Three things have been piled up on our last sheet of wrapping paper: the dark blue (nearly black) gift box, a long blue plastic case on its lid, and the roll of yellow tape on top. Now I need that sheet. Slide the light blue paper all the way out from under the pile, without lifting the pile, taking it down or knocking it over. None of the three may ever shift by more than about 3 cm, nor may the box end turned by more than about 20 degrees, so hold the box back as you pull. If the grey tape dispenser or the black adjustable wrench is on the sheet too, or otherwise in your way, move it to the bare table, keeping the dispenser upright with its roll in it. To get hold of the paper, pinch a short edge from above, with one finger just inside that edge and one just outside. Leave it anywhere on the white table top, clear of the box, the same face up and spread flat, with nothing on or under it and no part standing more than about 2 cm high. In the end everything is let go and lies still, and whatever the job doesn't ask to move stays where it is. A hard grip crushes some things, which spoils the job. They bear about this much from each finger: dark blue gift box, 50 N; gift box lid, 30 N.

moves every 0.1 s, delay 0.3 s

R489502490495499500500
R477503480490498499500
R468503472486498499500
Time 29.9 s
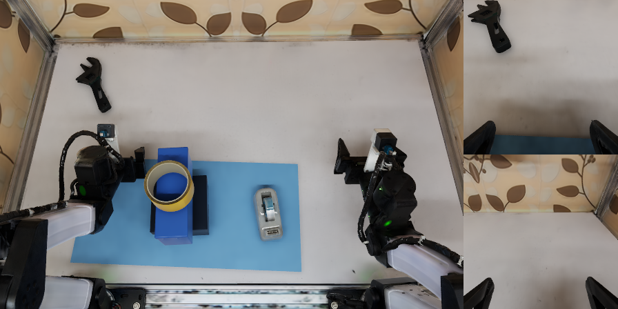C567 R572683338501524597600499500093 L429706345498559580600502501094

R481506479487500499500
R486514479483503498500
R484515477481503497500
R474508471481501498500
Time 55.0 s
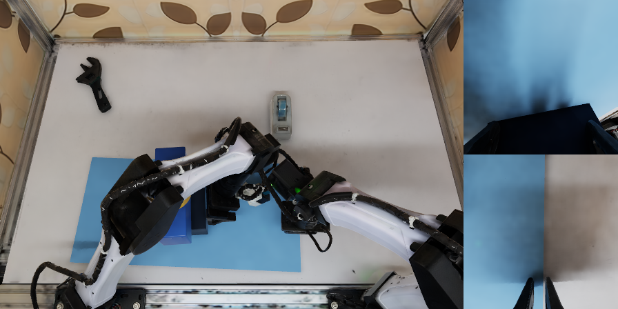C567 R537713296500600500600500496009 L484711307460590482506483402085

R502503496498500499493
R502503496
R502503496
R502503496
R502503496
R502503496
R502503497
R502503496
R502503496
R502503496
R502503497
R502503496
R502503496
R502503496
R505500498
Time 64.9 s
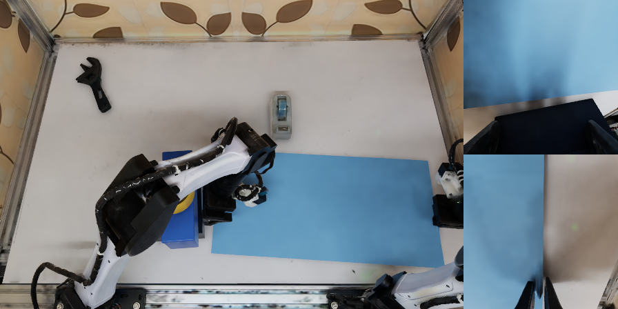C567 R620713297496600495600503493008 L481710306460590482506483402085

R517494509504497495493
R515494509504498495493
R515494509504498495493
R515494509504498495493
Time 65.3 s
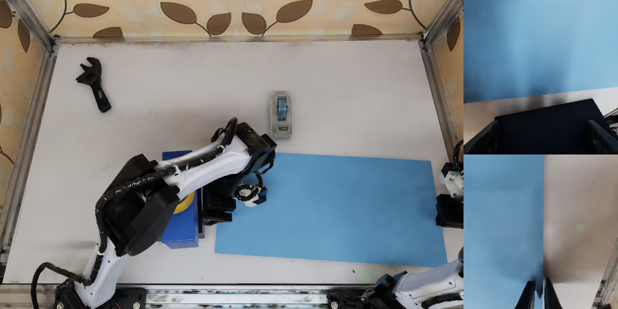C567 R622713297495600494600504494008 L481710306460590482506483402085

R515494509504498495493
R513494509503498495493
R508495507502499496493
R501497503
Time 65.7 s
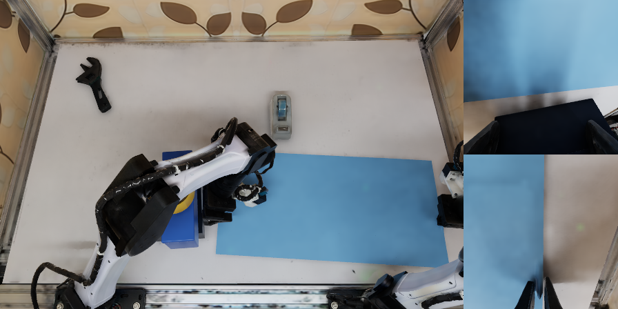C567 R624713298497600495600503494008 L481710306460590482506483402085

R497498499
R496499498
R496499498
R496499498
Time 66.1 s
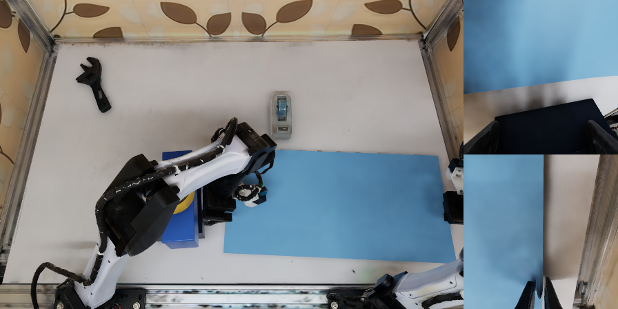C567 R627712300501600498600499495008 L481710306460590482506483402085

R496499498
R497499499
R498499499
R498499500
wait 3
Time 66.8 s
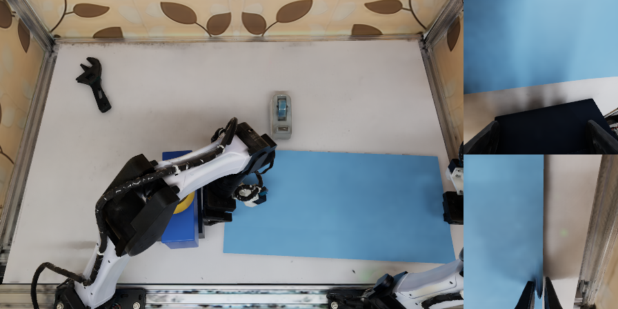C567 R626712299501600497600499495008 L481710306460590482506483402085

hold
hold
R500499500501500500523 L505499500
R500499500501500500523 L509498501
R500486496500500500525 L512498501
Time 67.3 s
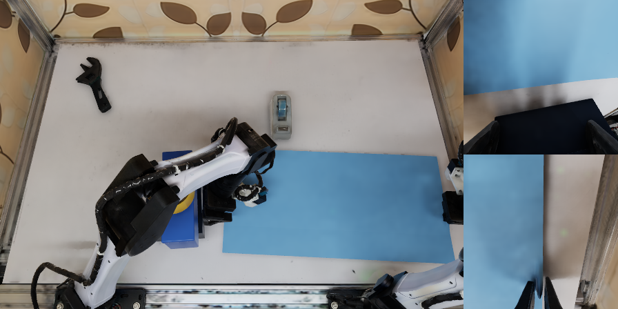C567 R626712300500600497600499495008 L481710306460590482506483402085

R499472491500500501509 L513500501
R499463489 L511503498
R494454483500499500523 L516492498501499498500
R486451475499499501523 L521480498504498495500
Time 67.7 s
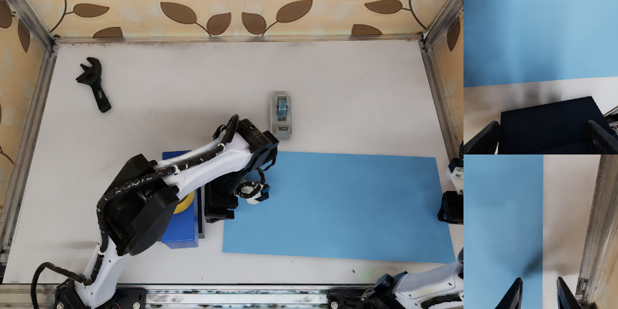C567 R626710299501600497600499495035 L483708307461590483505484401085

R485466478498498503512 L521477499505497494500
R490482485498498503500 L517480498504497494500
R496497493497498504500 L512483497503497495500
R499502496498499503500 L511484498503497495500
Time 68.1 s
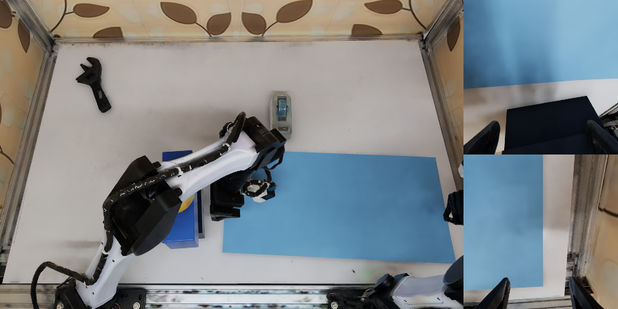C567 R623693294503600500600497494059 L488705308462592486504486401085

R501502498 L512482499504498494500
R502502499 L513482499505498493500
R502502500 L513481499505498493500
R502501501 L513482500504498493500
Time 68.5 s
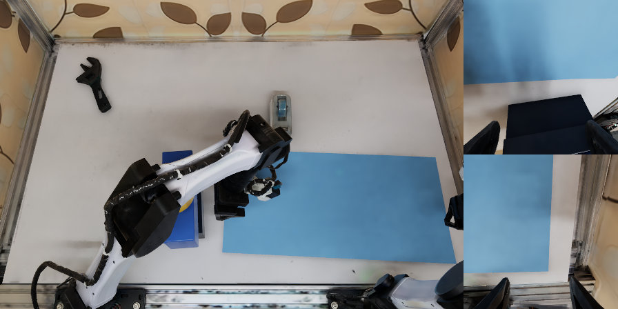C567 R622692292501600498600498495060 L489703308463592486505487401085

R501501502 L512485500504498494500
L510489500503498495500
L509490499503498495500
L509491500503498495500
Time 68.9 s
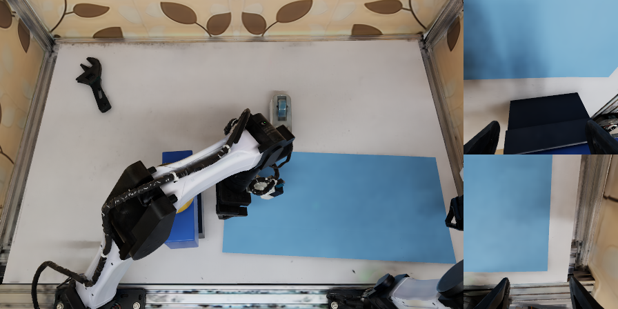C567 R622693292501600497600499495060 L491700308466593488505489401085

L509491500503498495500
L509491500503498495500
L508492500502499495500
L506494501502499496500
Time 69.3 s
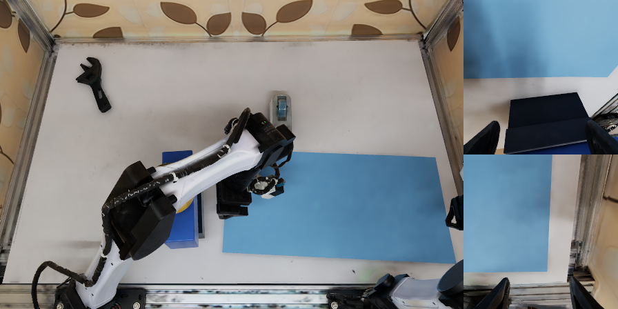C567 R622693292501600497600499495060 L491700308466593488506489401085

L504498501
L503501501
L502502502
L502502502
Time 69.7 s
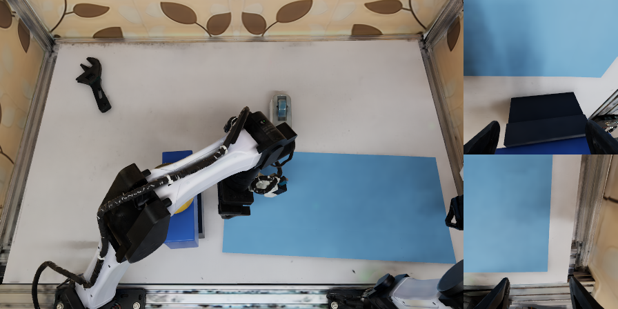C567 R622693292500600498600499495060 L492697307469594489507491401085

L502502502
L501502501
hold
hold
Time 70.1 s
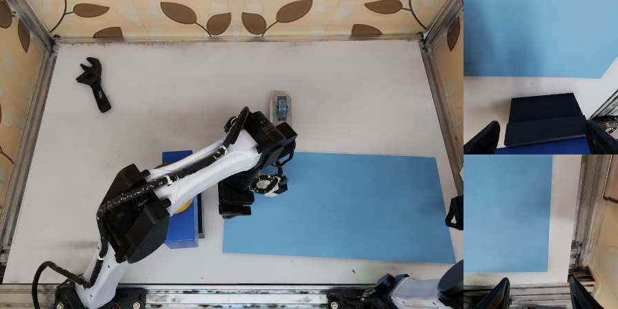C567 R622693292500600498600499495060 L493697308470595490507491401085

hold
hold
hold
hold
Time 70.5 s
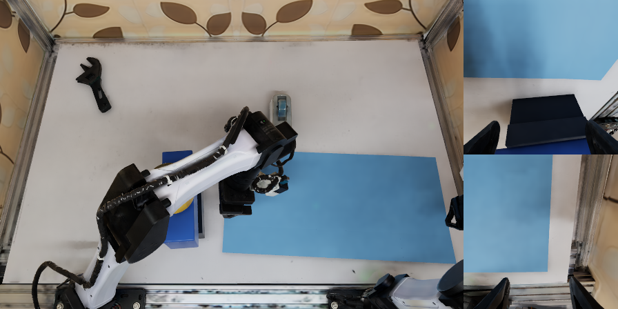C567 R622693292500600498600499495060 L493697308470595490507492401085

hold
hold
hold
hold
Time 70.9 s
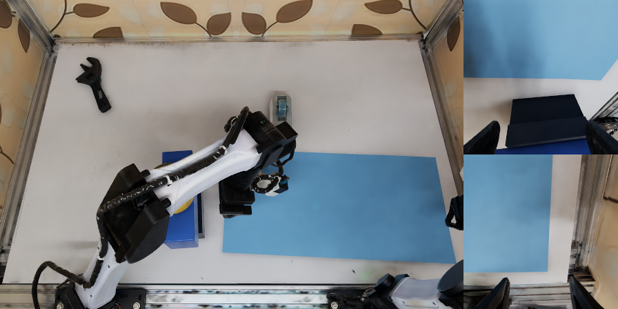C567 R622693292500600498600499495060 L493697308470595490507492401085

hold
hold
hold
hold
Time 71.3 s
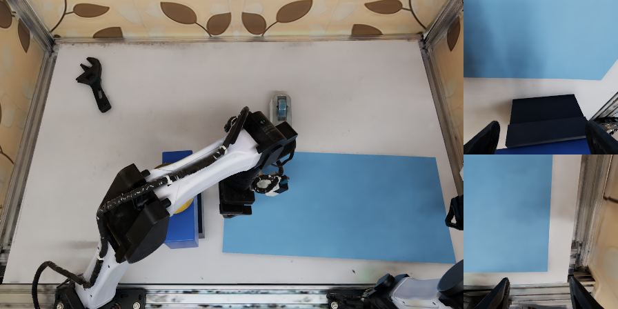C567 R622693292500600498600499495060 L493697308470595490507492401085

done
